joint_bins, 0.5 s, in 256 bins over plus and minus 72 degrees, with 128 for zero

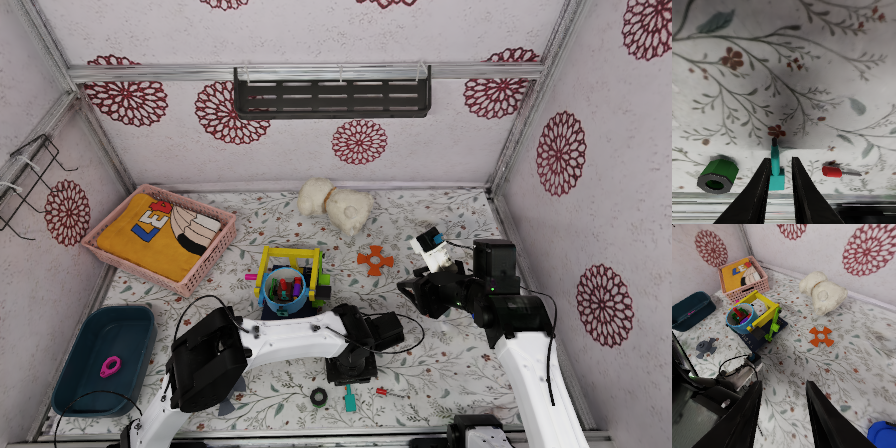R joints -1 55 55 -45 -36 -21, 261 -207 258, 58 58 -57, 64 -76 -12, 44. L joints -68 127 96 -58 0 -74, 158 -89 30, 1 -3 -100, 9 -100 3, 21. Camera -136 -55 900, 65 -1 -76, -2 -100 0

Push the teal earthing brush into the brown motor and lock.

128 128 128 128 128 128 127 128 128 127 129 128 128 0
